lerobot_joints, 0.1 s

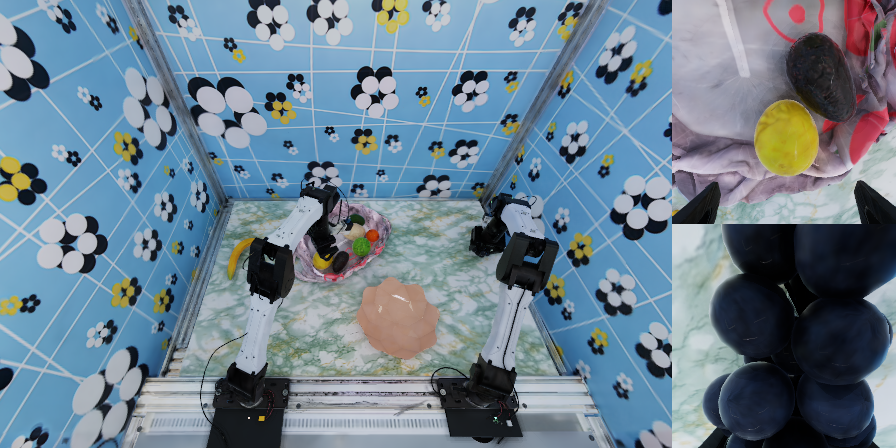R joints -19 141 123 -70 -1 -1, 459 -461 30, 4 0 -100, -31 -95 -1, 58. L joints -23 134 127 -83 0 40, 417 126 104, -1 0 -100, -89 -45 1, 93. Camera -123 72 888, 64 0 -77, 0 -100 -1
{"right_j1.pos": -18.9, "right_j2.pos": 140.7, "right_j3.pos": 122.9, "right_j4.pos": -70.0, "right_j5.pos": -1.3, "right_j6.pos": -1.4, "right_grip.pos": 63, "left_j1.pos": -22.8, "left_j2.pos": 133.5, "left_j3.pos": 127.3, "left_j4.pos": -83.3, "left_j5.pos": 0.1, "left_j6.pos": 40.0, "left_grip.pos": 100}

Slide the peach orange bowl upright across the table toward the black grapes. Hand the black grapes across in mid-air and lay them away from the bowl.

{"right_j1.pos": -18.4, "right_j2.pos": 141.0, "right_j3.pos": 123.0, "right_j4.pos": -72.5, "right_j5.pos": -0.8, "right_j6.pos": -0.4, "right_grip.pos": 19, "left_j1.pos": -22.8, "left_j2.pos": 134.2, "left_j3.pos": 127.8, "left_j4.pos": -83.6, "left_j5.pos": 0.3, "left_j6.pos": 39.9, "left_grip.pos": 100}
